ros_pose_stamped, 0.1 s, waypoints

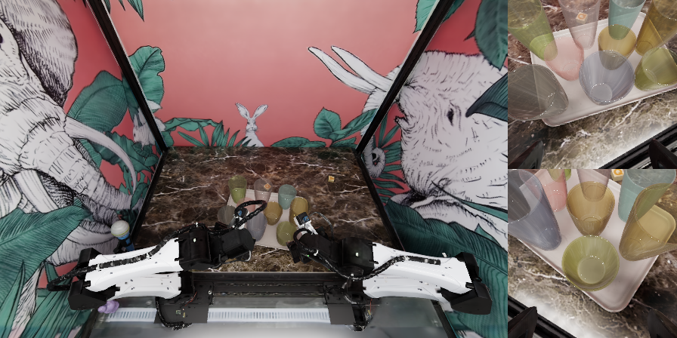R 143 -108 162, 60 29 -74, 45 -89 1, 90. L 142 105 202, 60 -29 -74, -44 -90 0, 90. Camera -127 64 882, 63 -1 -77, 0 -100 1
right_pose: {position: {x: 0.1430, y: -0.1078, z: 0.1620}, orientation: {x: -0.908, y: -0.217, z: -0.350, w: 0.078}}
right_gripper: {position: 0.0895}
left_pose: {position: {x: 0.1422, y: 0.1051, z: 0.2018}, orientation: {x: 0.909, y: -0.212, z: 0.350, w: 0.080}}
left_gripper: {position: 0.0895}

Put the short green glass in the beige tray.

finished: true
